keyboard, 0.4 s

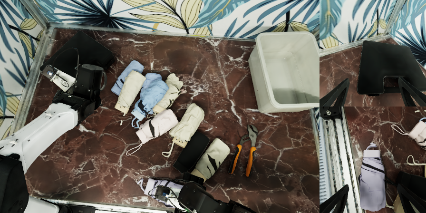R 48 675 -53, -51 85 16, 30 1 95, 94. L -313 647 316, -63 50 60, 58 -21 79, 94. Camera 764, 0 95 32, 100 0 0

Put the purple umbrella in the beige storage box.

R> a30 f13 w13 k1 q4 l3 x13 L> a1 f8 s1
